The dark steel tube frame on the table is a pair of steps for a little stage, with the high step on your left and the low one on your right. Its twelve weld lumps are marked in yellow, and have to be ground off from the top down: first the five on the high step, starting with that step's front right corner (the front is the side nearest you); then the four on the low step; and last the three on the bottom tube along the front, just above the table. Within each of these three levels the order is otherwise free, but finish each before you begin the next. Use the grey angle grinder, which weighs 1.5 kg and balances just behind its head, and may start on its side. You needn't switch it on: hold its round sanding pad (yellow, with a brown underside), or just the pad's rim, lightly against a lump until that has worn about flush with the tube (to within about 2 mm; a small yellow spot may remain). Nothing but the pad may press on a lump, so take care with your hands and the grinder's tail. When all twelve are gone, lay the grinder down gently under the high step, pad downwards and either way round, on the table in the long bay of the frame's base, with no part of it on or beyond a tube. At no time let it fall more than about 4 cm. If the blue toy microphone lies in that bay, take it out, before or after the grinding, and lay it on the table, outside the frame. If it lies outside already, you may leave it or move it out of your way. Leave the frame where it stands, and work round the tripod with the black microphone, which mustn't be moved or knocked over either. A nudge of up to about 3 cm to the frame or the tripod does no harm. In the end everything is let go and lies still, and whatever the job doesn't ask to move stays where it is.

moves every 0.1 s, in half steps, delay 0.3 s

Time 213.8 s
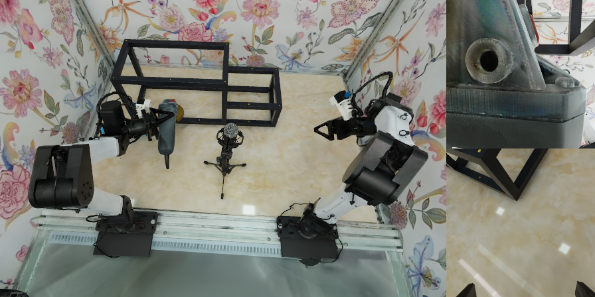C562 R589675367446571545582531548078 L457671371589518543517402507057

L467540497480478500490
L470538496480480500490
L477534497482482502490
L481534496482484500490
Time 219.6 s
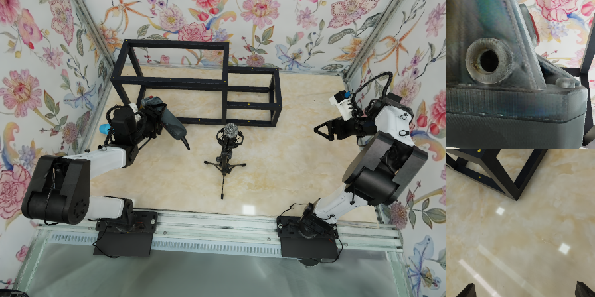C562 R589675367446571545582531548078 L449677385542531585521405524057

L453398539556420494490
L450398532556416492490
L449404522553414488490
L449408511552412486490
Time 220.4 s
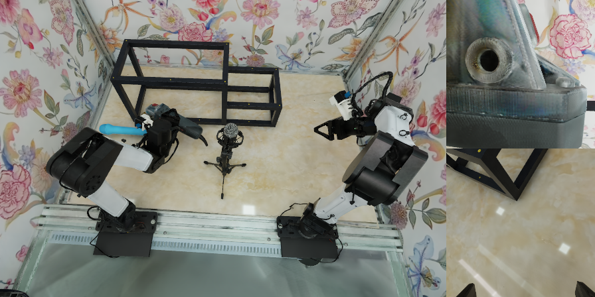C562 R589675367446571545582531548078 L454687386503530595527408528057

L458424479545434473490
L454432479539438475490
L449438485534444480490
L452448486529450483490
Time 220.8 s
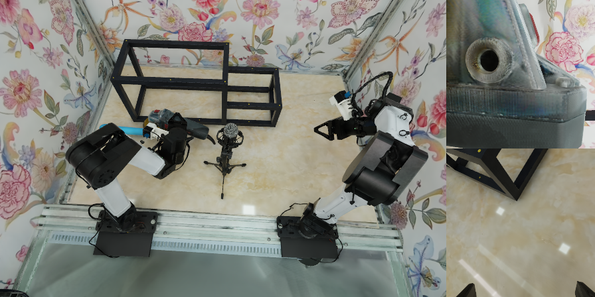C562 R589675367446571545582531548078 L458688383489523597521405525057

L454454488526456488490
L460460486524458490490
L464464486523462491490
L466468485521462491490
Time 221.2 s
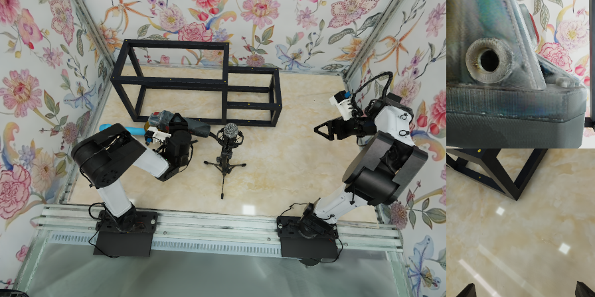C562 R589675367446571545582531548078 L458686381483518597514403521057

L464466486521462491490
L460464486521462493490
L455460490521460493490
L453458490521460493490
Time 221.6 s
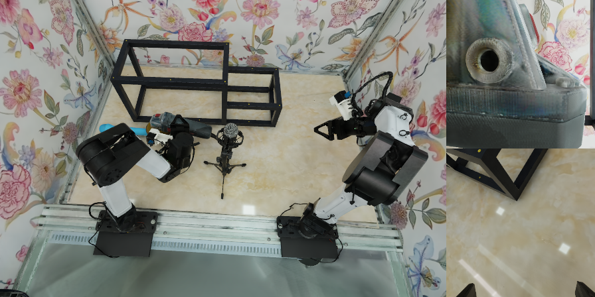C562 R589675367446571545582531548078 L460687380484518597513403520057

L451456491521460493490
L451456491521460493490
L451456491521460493490
L451458492519460494490
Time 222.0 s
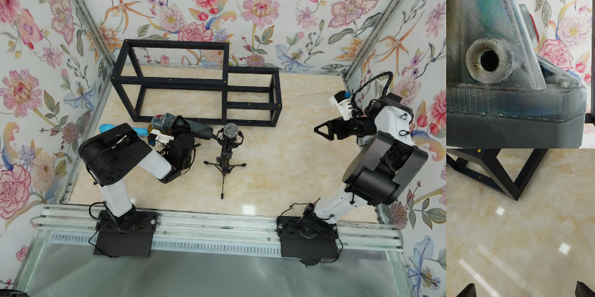C562 R589675367446571545582531548078 L461688380485518597513403520057

L453464492516462497490
L455472492514466497490
L457478491510470500490
L461484490508476500490
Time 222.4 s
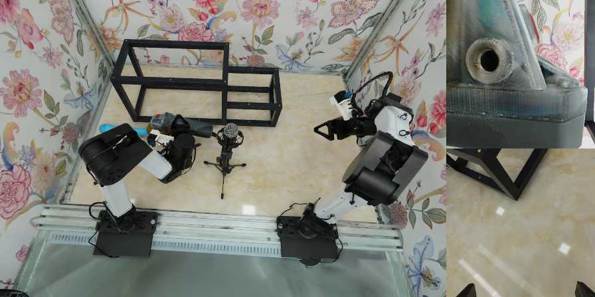C562 R589675367446571545582531548078 L460686380481515597510402517057

L467488491506480501490
L474490494506484501490
L480494494504488501490
L487498497500494502490
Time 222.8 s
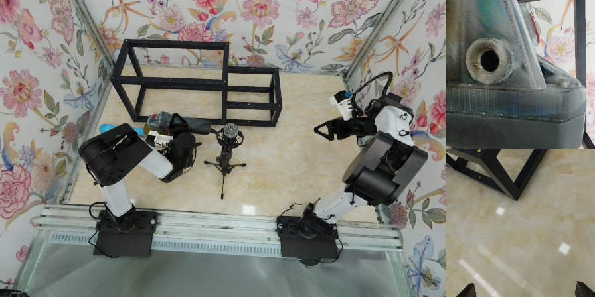C562 R589675367446571545582531548078 L457683380474512596508401514057

L493504497
L500506498
L502506500
L502506500
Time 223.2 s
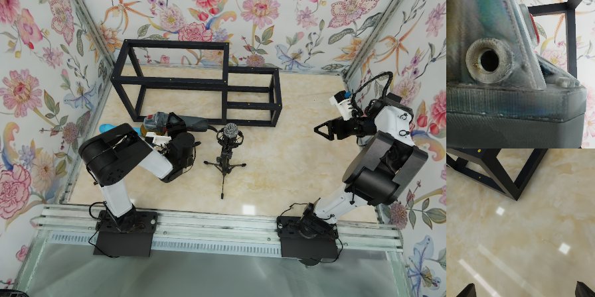C562 R589675367446571545582531548078 L455681379467509594506401511057

L500506500
L502506500
L502506500
L504506499
L502504500
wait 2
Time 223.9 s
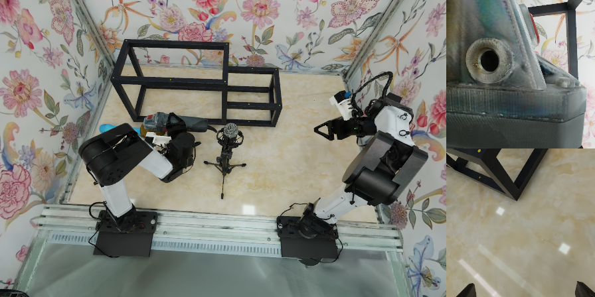C562 R589675367446571545582531548078 L455682379468509594507401512057

hold
hold
L498498498
L498496498
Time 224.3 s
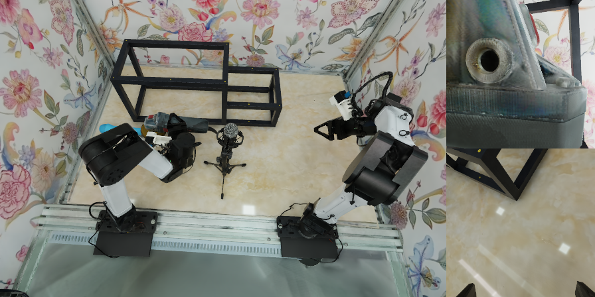C562 R589675367446571545582531548078 L455682379469510595508401513057

L500496498
L500496500
L498496500
L492494518504492501490
L487492536507488505490
L485490553511484504490
L487492569513480503490
L495494571513484501490
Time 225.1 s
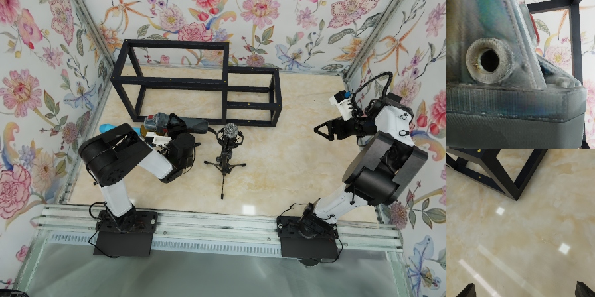C562 R589675367446571545582531548078 L455683379469510594509401514057

L501494569512486499490
L507492570514492499490
L510494572514494497490
L514496573514498497490
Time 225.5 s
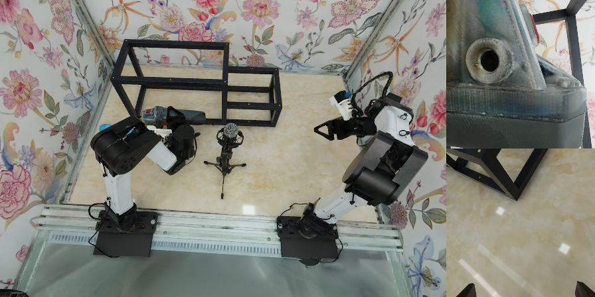C562 R589675367446571545582531548078 L452682388460506591512401511057

L516496572512502497490
L521494573514504497490
L525494576514508497490
L528494580514512497490
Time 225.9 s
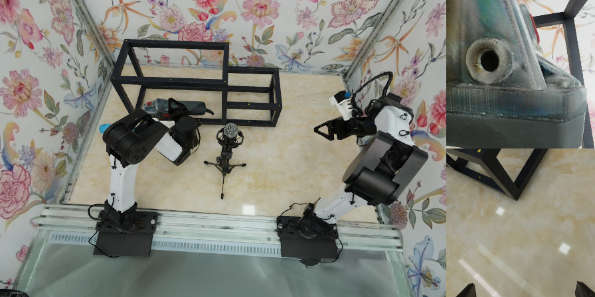C562 R589675367446571545582531548078 L451682398454501589511401508057

L528494580513514495490
L529494582511518495490
L529494584511520495490
L527500586507520496490
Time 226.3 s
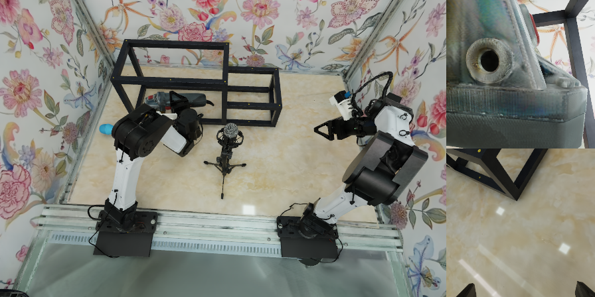C562 R589675367446571545582531548078 L452682407451498587511401504057

L528506588503522497490
L525516585497522497490
L522524581494524493490
L520524569492522492490
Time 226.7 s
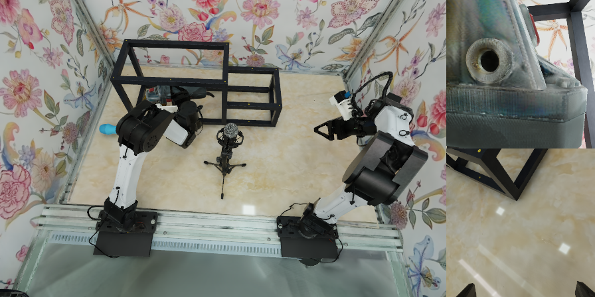C562 R589675367446571545582531548078 L451681416450496587509400501057

L520522561492518490490
L522514551492514490490
L522504544495512489490
L520502536497510488490
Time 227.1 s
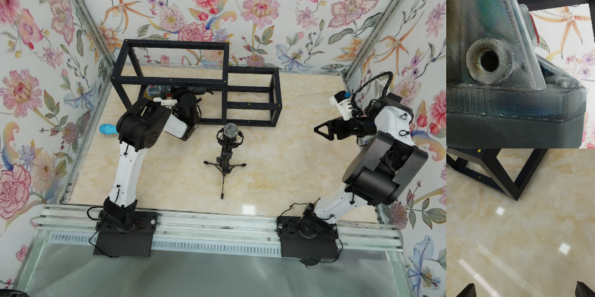C562 R589675367446571545582531548078 L450685424453502588509401507057

L518502533500506490490
L513502532500504490490
L509502531500502490490
L507504529500500490490
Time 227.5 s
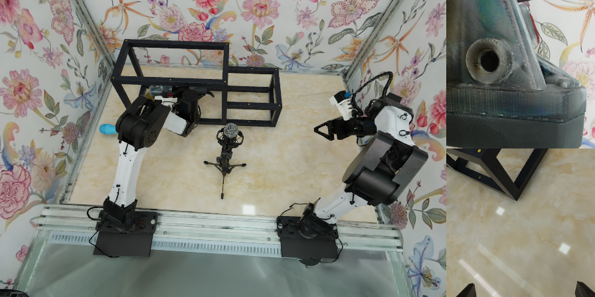C562 R589675367446571545582531548079 L451690427455510589510402516057

L504508528498498492490
L504508528498498492490
L504508526498498492490
L504508526501498494490
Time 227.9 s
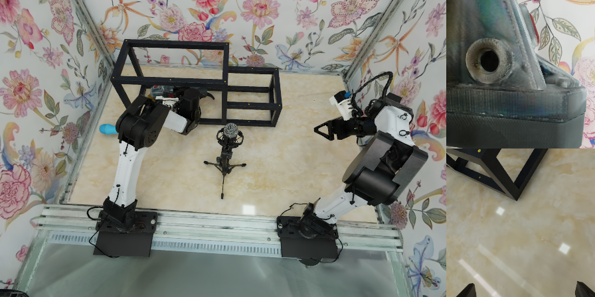C562 R589675367446571545582531548079 L451693428455515588510403522057

L505510523
L505514521501500496490
L502518518
L502522516498500498490
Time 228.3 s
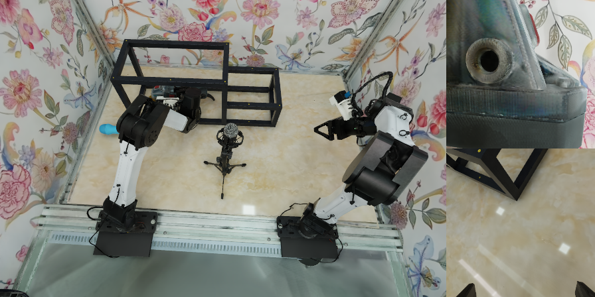C562 R589675367446571545582531548079 L451696429455519587509404526057

L501526514496500501490
L501528514
L501526514495500503490
L501524512495500505490
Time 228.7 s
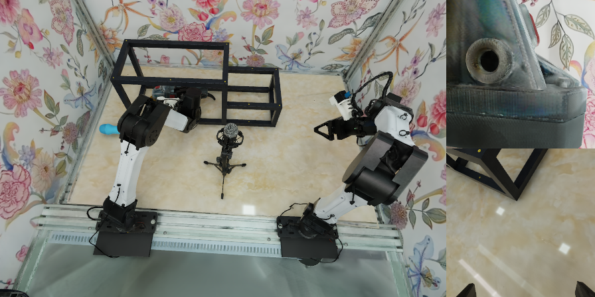C562 R589675367446571545582531548079 L452697430456519588507403525057

L501524512495500505490
L501522512495500505490
L501522512495500505490
L500520508493500506490
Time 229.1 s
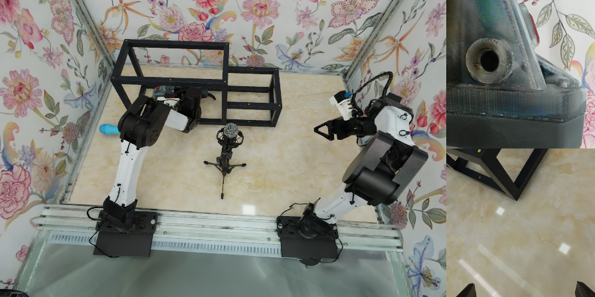C562 R589675367446571545582531548079 L452697430456520588506403525057

L496520501493500506490
L495518497491500506490
L495518497493500506490
L495518497493500506490
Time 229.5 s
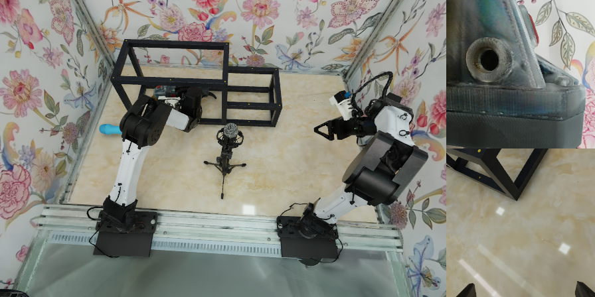C562 R589675367446571545582531548079 L453697432456519588506403524057

L495518497493500506490
L497518495493500506490
L497518495493500506490
L497518495493500506490
L497518495493500504490
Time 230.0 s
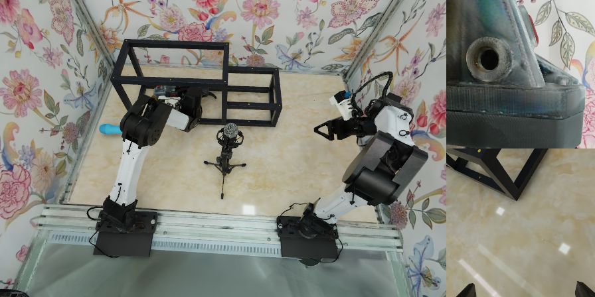C562 R589675367446571545582531548079 L453697432456519588506403524057

L497516495493500504490
L497514497497500503490
L500512498500500500490
L500512498500500500516
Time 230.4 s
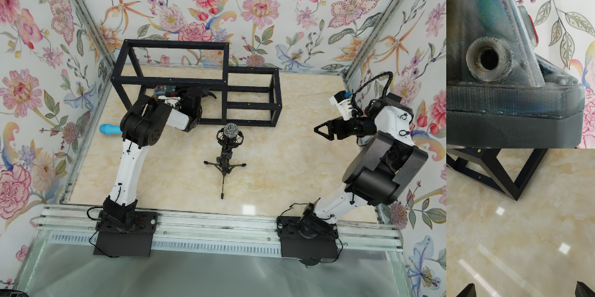C562 R589675367446571545582531548079 L453697432456518588506403523057

L500512498500500500516
L500512498500500500515
L501520496499502494500
L501522496498502492500
L501522496498502492500
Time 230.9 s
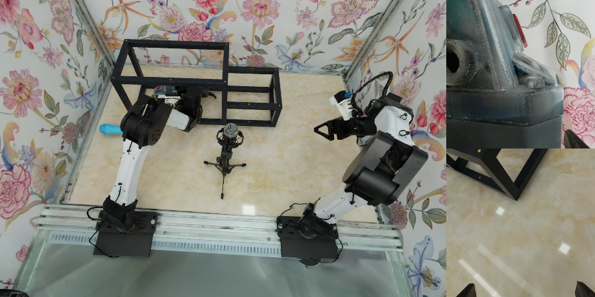C562 R589675367446571545582531548079 L452696433455516588509403522072

L501522496498502492500
L503522495497502495500
L503522495
L503522495494502499500
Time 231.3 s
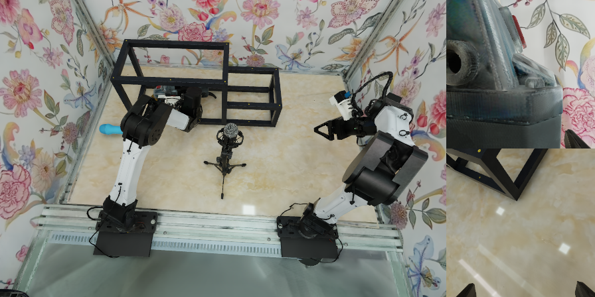C562 R589675367446571545582531548079 L452696433455516588508403522072

L503522495492504502500
L505522495493504504500
L503522495493504504500
L501518496493502504500
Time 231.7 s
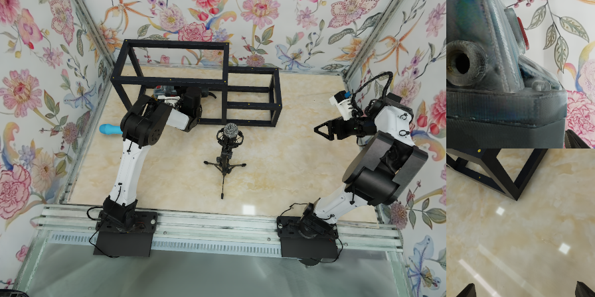C562 R589675367446571545582531548079 L452696433455516588505402520072

L502512498495502503500
L502508498
L502506498
L502506498
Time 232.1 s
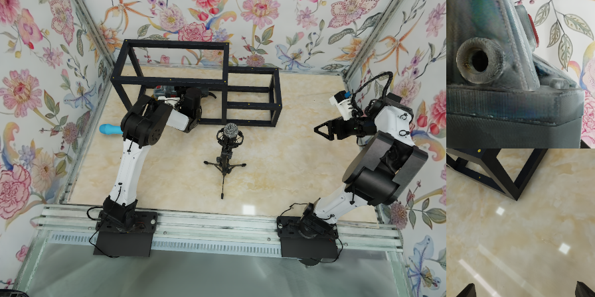C562 R589675367446571545582531548079 L452697432456517588505402521072

L502504498
hold
hold
hold
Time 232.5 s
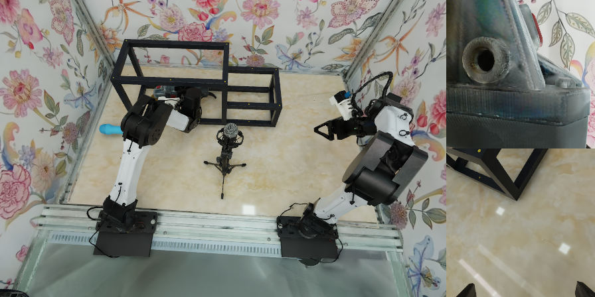C562 R589675367446571545582531548079 L452698432456518588505403522072

hold
L499496496498498500500
L501492494498498498500
L505486485496498499500
L507478478497496497500
L513472468
